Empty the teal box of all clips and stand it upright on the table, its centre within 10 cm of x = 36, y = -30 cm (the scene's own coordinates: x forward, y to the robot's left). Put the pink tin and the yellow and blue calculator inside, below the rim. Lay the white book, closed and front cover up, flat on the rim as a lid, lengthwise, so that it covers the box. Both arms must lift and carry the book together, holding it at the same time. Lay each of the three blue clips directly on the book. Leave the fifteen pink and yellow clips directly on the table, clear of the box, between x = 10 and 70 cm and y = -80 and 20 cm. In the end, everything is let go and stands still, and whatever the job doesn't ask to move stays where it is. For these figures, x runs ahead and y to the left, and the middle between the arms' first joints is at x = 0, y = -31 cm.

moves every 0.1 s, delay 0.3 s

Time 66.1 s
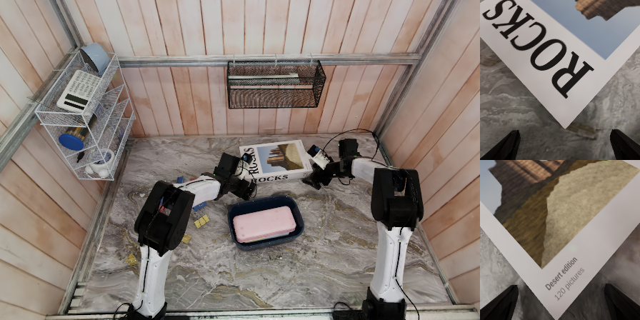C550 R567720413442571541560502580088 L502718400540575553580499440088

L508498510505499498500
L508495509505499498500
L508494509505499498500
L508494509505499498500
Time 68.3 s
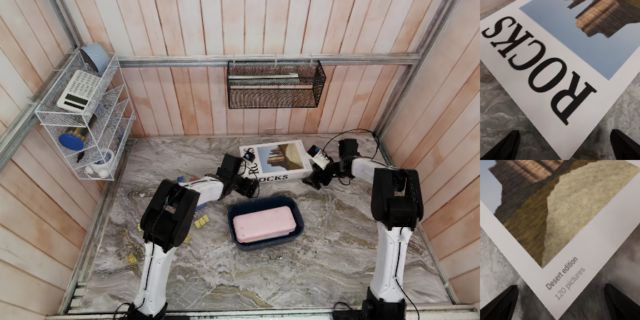C550 R567721413443571541560502580088 L505719405542570558580501440088

R488497513503501499500 L513507501497504500500
R491497514503502499500 L511506499497504500500
R490499510502500500500 L512505495498505499500
R487500508502498502500 L515504492499506498500
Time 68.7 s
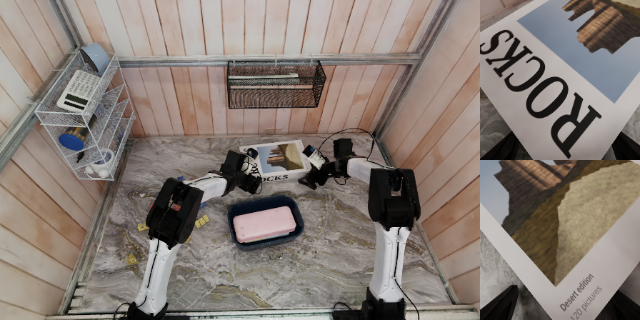C550 R563720413443572540559503580088 L509719409543569558580501440088

R483500506502496503500 L519504490499507497500
R478500503502495504500 L524504489500509496500
R479500503502495504495 L523503489500509496495
R479500503502495504495 L523503489500509496495
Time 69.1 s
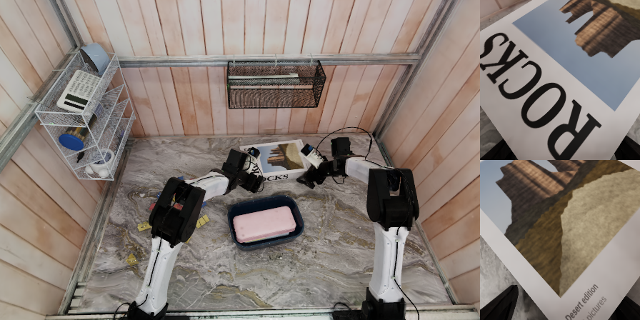C550 R562720414444572541560502580088 L510719410543570557579500439088

R479500502502494504495 L522503488499509496495
R478500501502494505495 L522503488499509496509
R477500501502494505495 L522503488499509496500
R477500500501493505495 L522503488499509496500
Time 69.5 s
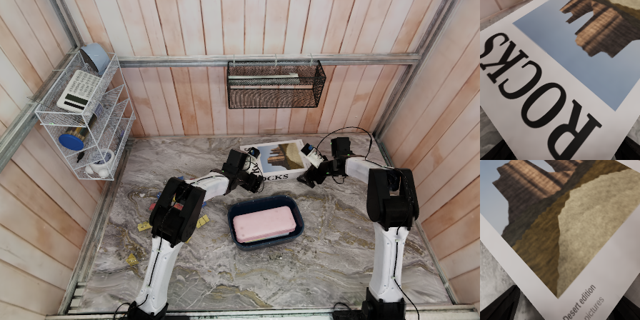C550 R562720414445572542561502579084 L510720410544569558579501439088

R477500499501493505495 L522503488499509496500
R477500498501493505495 L522503488499509496500
R477500497501493505495 L523503488499509496500
R476499497500492505495 L523503488499509496500
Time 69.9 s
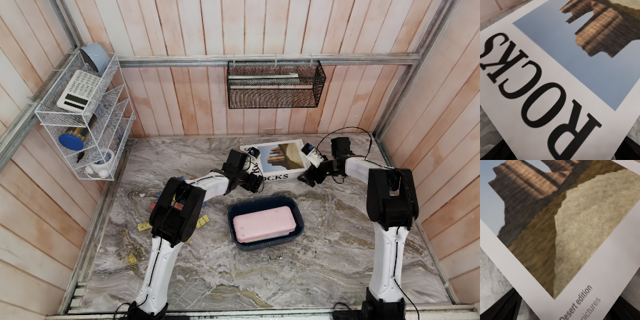C550 R563720415445572542562501578079 L510720410544569558579501439088

R476499496500492506495 L522503488499509496500
R476499495500492506495 L522503488499509496500
R476499495500492506495 L523503488499509496500
R476499495500492506495 L523503488499509496500
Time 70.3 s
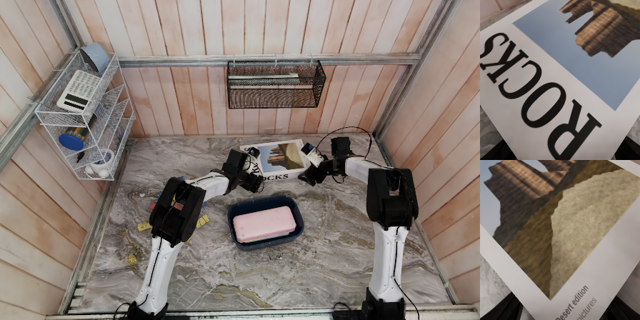C550 R563720416446572543563500578073 L510720410544569558580501439087

R476493497502492506509 L524491490501509495500
R475486498503492507500 L525481491502509495500
R475480497503492507500 L525475490502509495500
R475475495503492507500 L524470489502509495500
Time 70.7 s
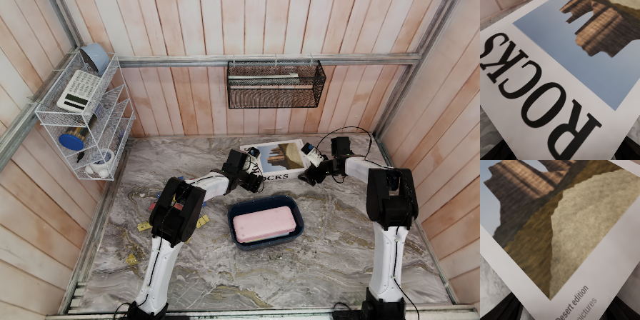C550 R563720416446572543562500578072 L510720410544569558580501439087

R476468495503492507500 L525464488503509495500
R476461494504492507500 L526458487503509494500
R476453494504492507500 L527449486504509494500
R477445496506492507500 L529441488506509493500
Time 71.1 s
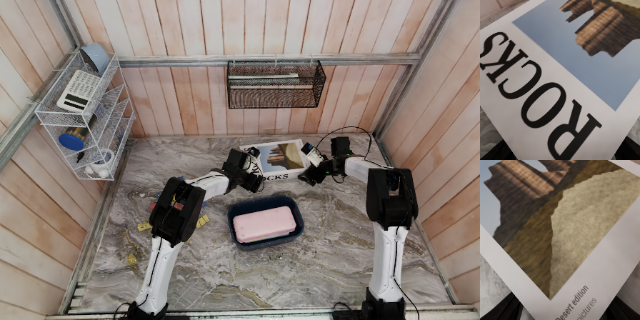C550 R563720416446572543562500578073 L510720410543570557580501440087

R479441497507493507500 L530436489507509492500
R480440497508493507500 L531434490508509491500
R480445496507493507500 L531438489508509492500
R480449495506493507500 L531442488507509492500
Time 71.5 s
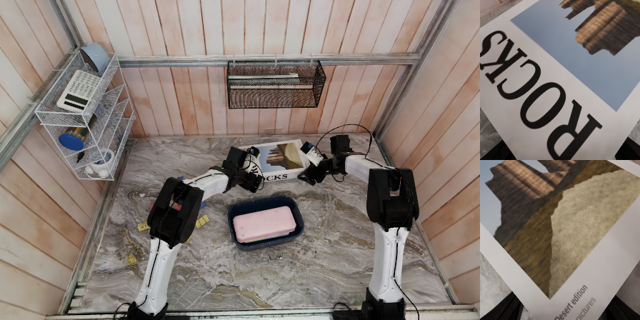C550 R562717414446573541562502579072 L509717409541573555580500440087

R480457495506493506500 L531450489507509492500
R480463496505493506500 L531455489507509492500
R480466497506493506500 L531458490507509492500
R480467498506493507500 L531459491507509492500
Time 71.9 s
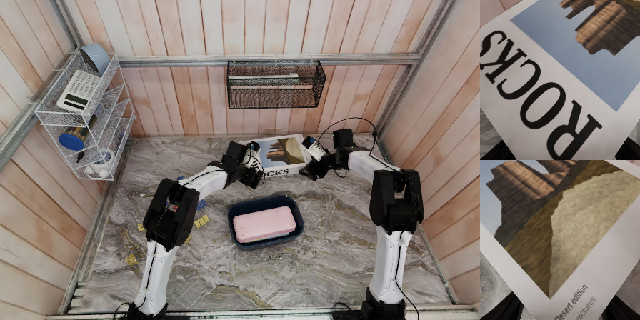C550 R562710414445572542562501579072 L509710408541572556580501440087

R480467498506493507500 L531459492508509492500
R480467498506493507500 L531459492508509492500
R480468499506493506500 L530461493508509491500
R480472498506493507500 L530465493507509491500
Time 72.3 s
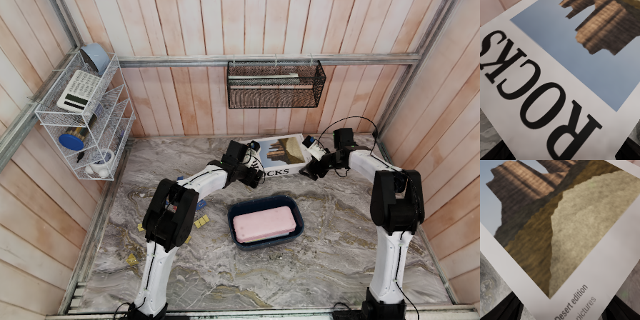C550 R562709414445573542561501579072 L509709408541573555580500440087

R480475498505493507500 L530467492507509492500
R481476498505494507500 L530468492506509492500
R480476498505494507500 L530468492506509492500
R479472492504493507500 L528465487505509492500
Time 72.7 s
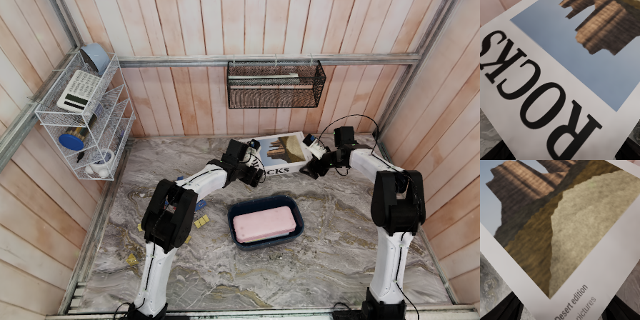C550 R562707414445572542561500579072 L509707408541572556580501440087

R477469486503493508500 L526463482504509493500
R475464478502492509500 L524458475503509494500
R473462472500492509500 L522457469502508494500
R472464468499492509500 L520459464501508494500
R472468465498492509500 L519463462500507494500
R472474463499492509500 L519469460501508494500
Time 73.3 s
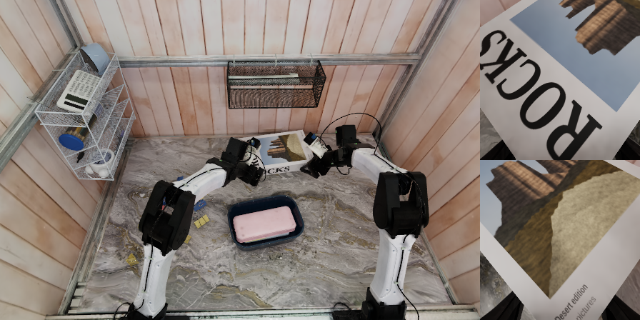C550 R562703413445572543561500579072 L509704407541572556580501440087

R473478463500492509500 L520472460502507493500
R473482463501492508500 L519476460504507492500
R474484465503492508500 L519476461505507491500
R475485465504492507500 L518478462506506491500
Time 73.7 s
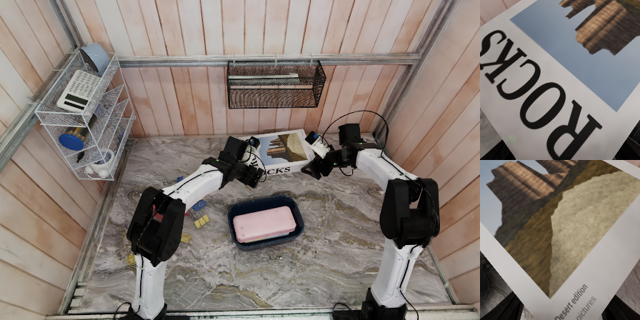C550 R560695404444571542560501580072 L507695398539573556581502441087

R477484467505493507500 L519477464507506490500
R479484468506493506500 L518477465507506490500
R480485469506494506500 L518476466507506490500
R480486469506494505500 L517477467507506490500
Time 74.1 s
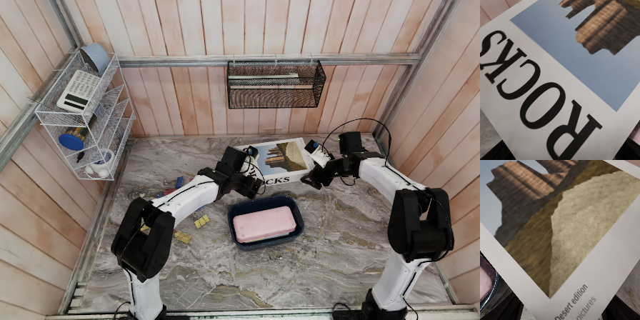C550 R558695393443572539559503580072 L505695386538574555582501442087

R480487469505494505500 L517478467508506490500
R481488468505494505500 L517478467508506490500
R482489468505495505500 L517479467507505489500
R483490468505495504500 L516479467506505490500
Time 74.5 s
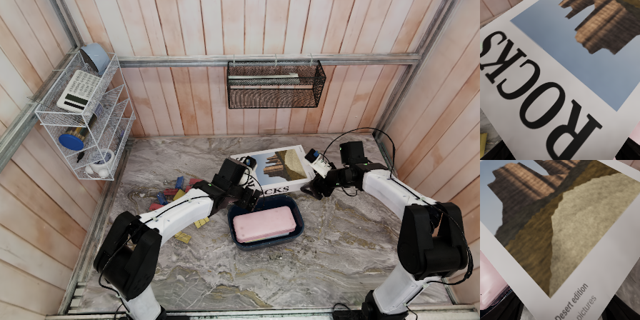C550 R556694384442571539558503581072 L503694376537574556582501443087

R483490469505495504500 L515481467506505490500
R483491469504495504500 L513483466505504490500
R483494468504495504500 L512486465504504491500
R483496469503495504500 L512488466503504491500
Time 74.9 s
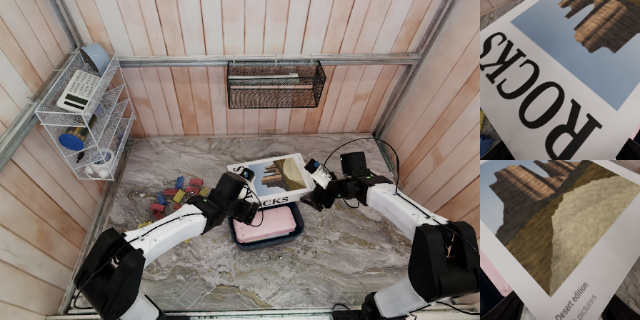C550 R554693372441570539557502582072 L501693364536573557583502444087

R484497469503495505500 L512489467503504491500
R484499470504495505500 L512491468504504490500
R485500472504496505500 L512492470504503490500
R486497481504496505500 L514490479504504490500
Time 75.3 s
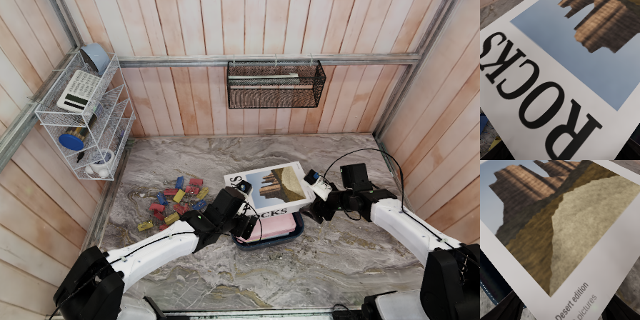C550 R552693363440570539556501583072 L499693354536573558584503446087

R487495486504496505500 L515488485504503489500
R488495489505496505500 L515488487504503489500
R488496488504496505500 L515489487504503489500
R489495489504496505500 L516488489504503489500
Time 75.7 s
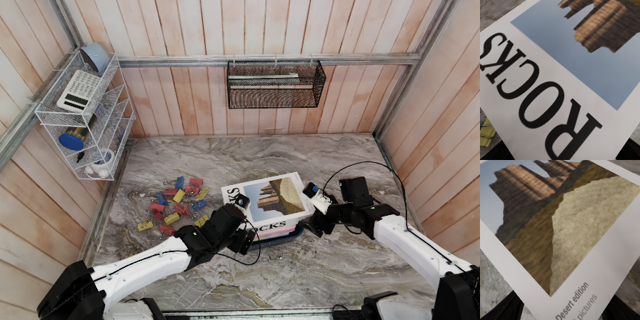C550 R550695353440570538555502584072 L498695343535573558584503446087

R489493494505496505500 L517486494504504489500
R490493495504497505500 L517486495504504489500
R489493495504497505500 L516486494504504489500
R489494493504496505500 L516486493504503489500
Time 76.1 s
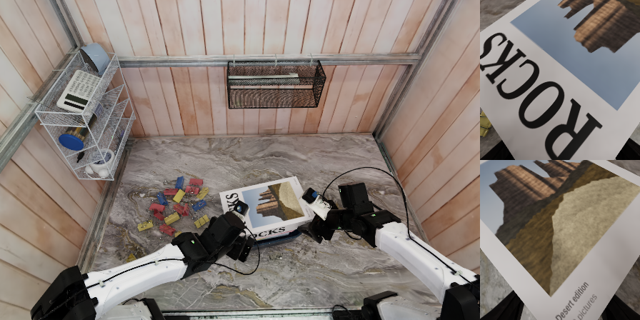C550 R549696349439570538554502584072 L497696339535573559585503447087

R489494493504497505500 L516487493504503489500
R490494495504497505500 L517486495504503489500
R490493498504497505500 L517485498504503489500
R491492501504497505500 L518484501505503489500
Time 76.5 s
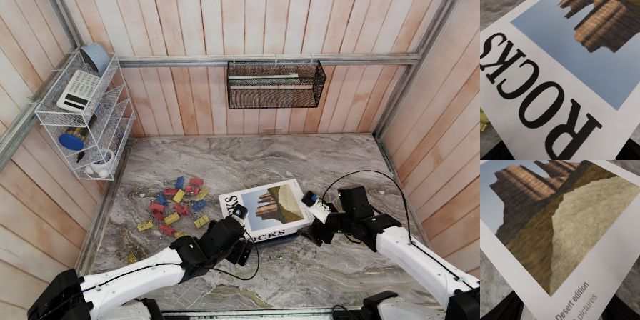C550 R548697347439570538554502584072 L496697336534573559585502447087

R491492502504497505500 L518484502505504489500
R491492502505497505500 L518484502504504489500
R491492502505497505500 L518484503504504489500
R492492502504497505500 L518484503504504489500
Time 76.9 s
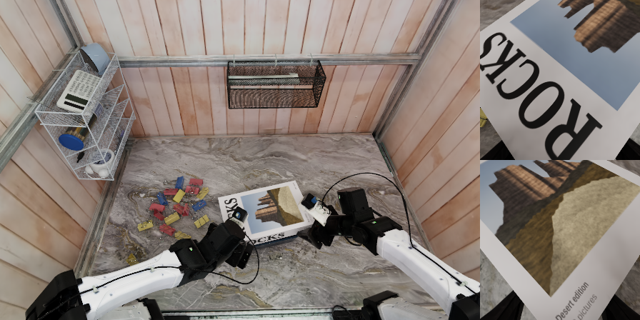C550 R548697346440570537554501584072 L496697335534573559585503448087

R492491502504497505500 L519484503504504489500
R492491502504497505500 L519484503505504489500
R493494502505498506500 L521487504505505490500
R495497502506499506500 L522491504506506490500
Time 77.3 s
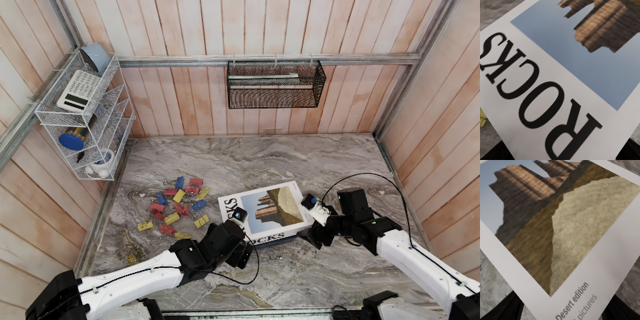C550 R548697346439570538554501584072 L496697335534573559585503448087

R497501501507500507500 L524495505507507491500
R499503502508501507500 L526498506508508491500
R498502504507500507500 L526496507508507491500
R497500506506500506500 L524493508508506490500
R495497507506499506500 L523490507508506490500
R494496507506498506500 L522488507508505490500
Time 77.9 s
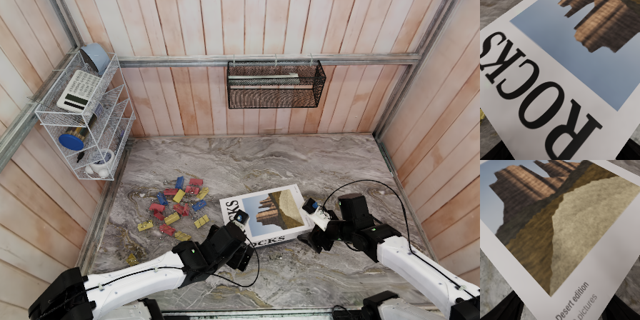C550 R549701344439569540556501583072 L497701334534574558584504446087

R494498506504498506500 L522488506507505490500
R494500505503498505500 L522489505506505489500
R494502504502498505500 L521490505506505489500
R495501503502498505500 L522489504505505489500
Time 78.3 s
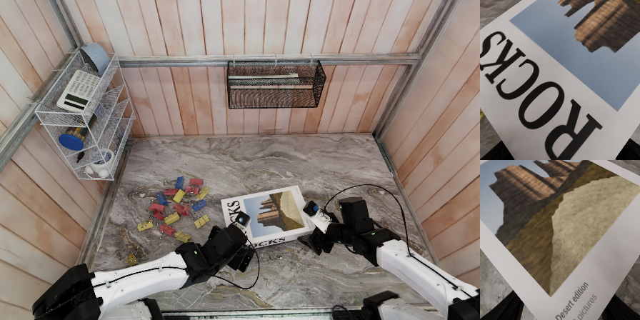C550 R550703344440568541557500582072 L497703335534573559583506445087

R495500502501498505500 L522488503504506489500
R495500501501498505500 L522488502504506489500
R495500501501498505500 L522489502504506489500
R495500501501498505500 L522489502504506489500
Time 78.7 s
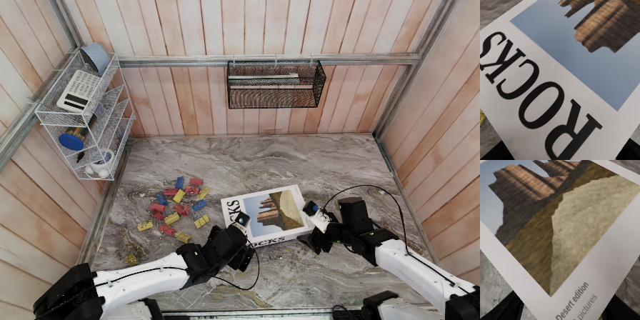C550 R549703345439567542556499583072 L497703336533572561584507446087

R495500501501498505500 L522488502504506489500
R495500500500498505500 L522488502503506489500
R495500500500498505500 L522489502503506489500
R495500500500498504500 L522488501503506489500
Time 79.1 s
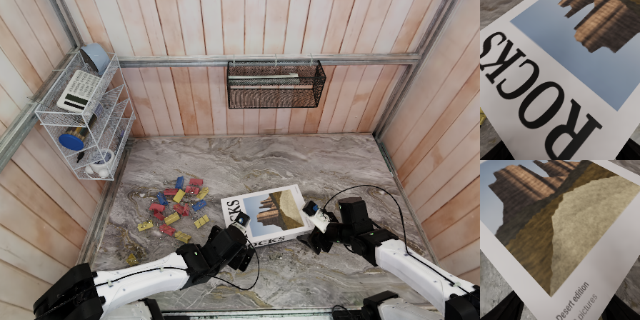C550 R549703345439567543556499583072 L497703336533571561584507446087

R500501502500500503514 L515492501503505492514
R505502503500501502500 L507496500502503495500
R513504505501504500495 L495503498501501500500
R520506508501507497488 L482510497500499505500
R524506506501507496508 L477511494500498507500
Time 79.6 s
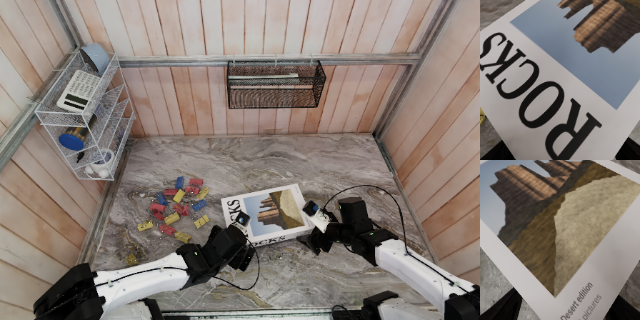C550 R549704345439567543557499582078 L497703336534571562584507446087

R526505503501508495515 L472511491499497509500
R529503500500508495509 L471511488499496509500
R529502496499507495500 L470511485499496510500
R532500497498506496500 L465507485498496509500
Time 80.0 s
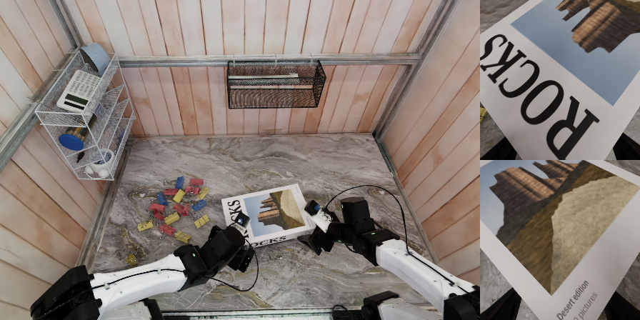C550 R551703346439566543557499582084 L497702335537570561583505444088

R534497499498506496500 L461504487498495509500
R538492503498508496500 L461497491496496509460
R539486506499509496500 L464494493494497511460
R540484505499514496500 L471488495492499513478
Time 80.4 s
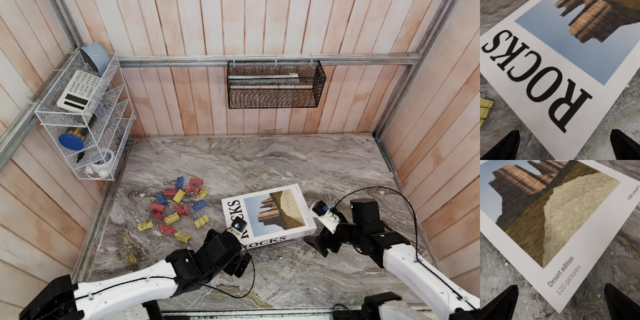C550 R556701344440566545559499581088 L494699331537570561582507443088

R540486502497519496500 L479479497491501513500
R541487499496524497500 L481478498491503513500
R543488500495529497500 L479484497490504514500
R547489501493533497500 L470498501488504516500
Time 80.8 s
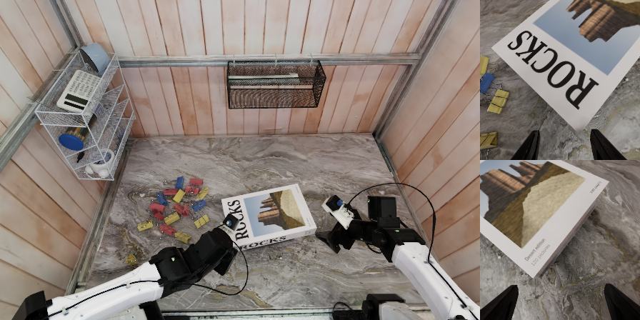C550 R564697346443566549564499577088 L489694329535572560582507444049

R549490501492534496500 L465506506488505516500
R548492502492533496500 L460512511488505515500
R546494501493531496500 L461514513488507514500
R537499501494524496500 L463513513488509512500
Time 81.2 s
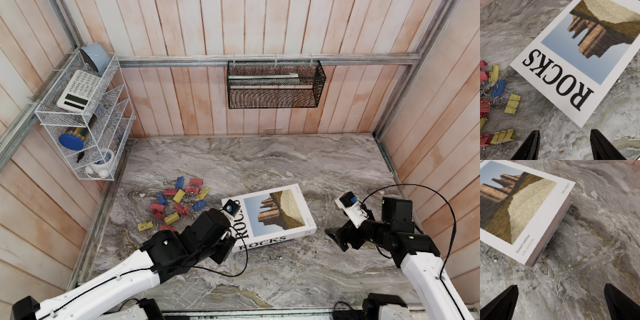C550 R573690345453566558578500563088 L487682332533577555580508440049

R530502501495519496500 L466512514488510511500
R524503502497514496500 L467512513489510510500
R522502503498512495500 L468513512489510509500
R522501503499511495500 L468515511489510509500
